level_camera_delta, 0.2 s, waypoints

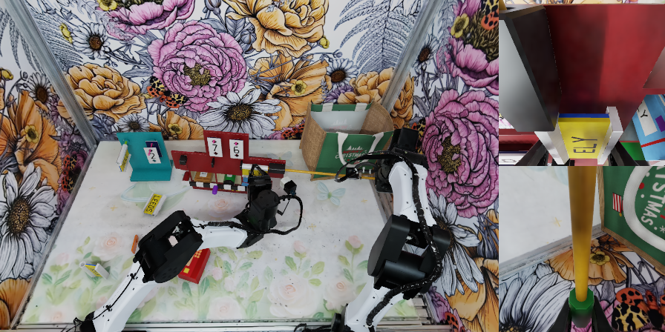R 421 706 550, 27 85 46, 11 -50 86, 17. L 24 728 592, -16 1 99, 0 100 -1, 54. Camera 885, 1 76 65, 100 -1 0

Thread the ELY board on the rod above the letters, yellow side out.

R489499501501501501486 L500500500500500500490
